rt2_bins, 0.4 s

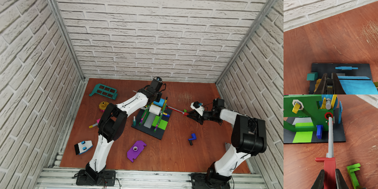R 369 -242 86, 34 77 -55, 91 -41 -2, 20. L 490 -15 138, 64 -27 -72, -39 -92 -1, 9. Camera -111 93 905, 61 -2 -79, 2 -100 4

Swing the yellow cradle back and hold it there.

0 128 128 128 128 128 128 236 119 134 132 117 103 129 255
